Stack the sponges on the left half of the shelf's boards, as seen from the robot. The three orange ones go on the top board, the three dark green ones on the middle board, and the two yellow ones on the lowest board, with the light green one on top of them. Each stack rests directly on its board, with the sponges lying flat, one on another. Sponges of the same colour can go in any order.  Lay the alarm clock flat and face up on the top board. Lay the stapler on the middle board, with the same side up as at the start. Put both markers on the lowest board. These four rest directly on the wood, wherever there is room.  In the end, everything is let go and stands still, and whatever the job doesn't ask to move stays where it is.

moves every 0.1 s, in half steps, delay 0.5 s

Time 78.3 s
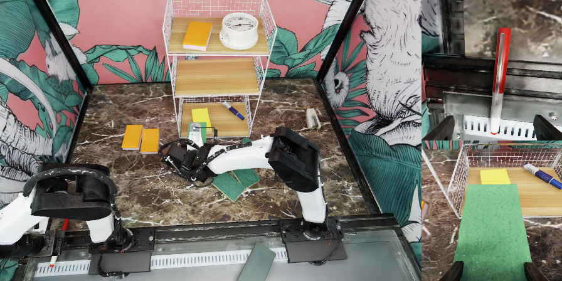C556 R488683372500553585600500500053 L378698289489598517599510511079

L496498500
L496498500
L496498500
L496498500
R501506510500498500490 L496502502502500502460
R507510520500496500490 L496504502504502502460
R512520541500492500490 L496510506504504502470
R519528555498488498490 L496514508506506502491
R520528575498486500490 L497520512508508504495
R511522583500484502490 L501524514510510503500
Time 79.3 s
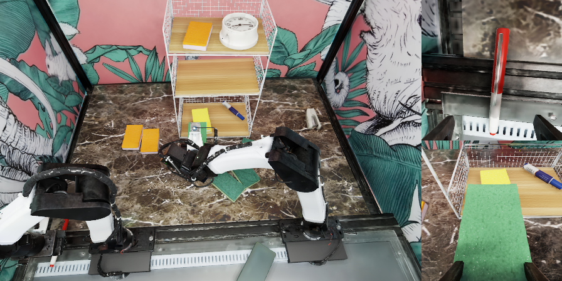C556 R488683372500553585600500500053 L378698289489598517599509511070

R499512562500484504490 L503522512510510503500
R490512564500484504490 L501522514510510503500
R489516561500484502490 L501524514510508505500
R490518564500484500490 L503526516510508503500
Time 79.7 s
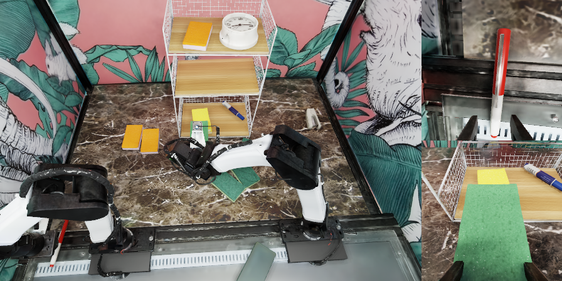C556 R491687378499553585600499502053 L378699289489598518599509510032

R493510558500488502490 L503522514508506502500
R485500551502488504490 L499520512506506504500
R478494543502490506490 L499518512506504504500
R478494539502490506490 L501518514504504502500
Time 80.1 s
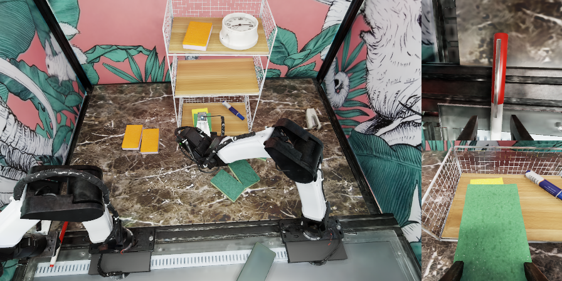C556 R493689388496553585600499505053 L378702291490597522599509506032

R484496535502492506490 L501516512
R488498531502494504490 L503514512
R488498529502494504490 L503514512
R486496529502494506490 L505516512
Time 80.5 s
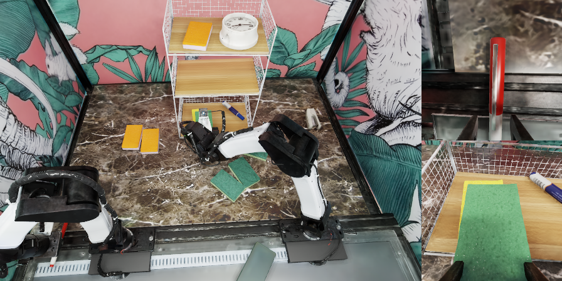C556 R495693396494554584600497508053 L378705292490597524599509504032

R486496529502494506490 L505516510504502500500
R488494527502494506490 L505514510
R489494521502496506490 L505510510
R489492515502496504490 L504508508
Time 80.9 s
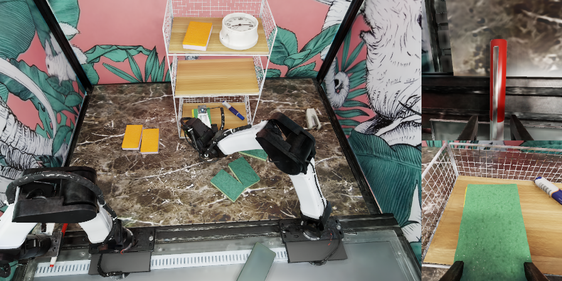C556 R494694400493554584599498510053 L378707292489596524599510503032

R489492513502496504490 L506506508
R491492512502496504490 L506506508
R491492512500496504490 L506506508
R493494510 L506504508
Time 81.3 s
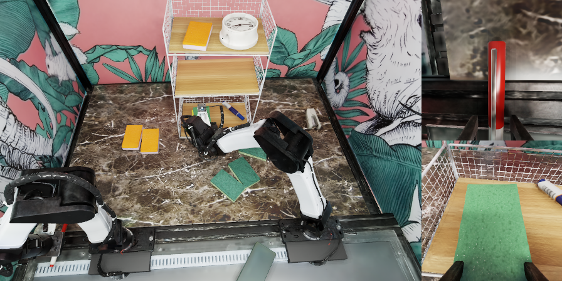C556 R493694403492554584599498510053 L378708293489596524599510503032

R496494508 L504504506
L502502504
hold
hold
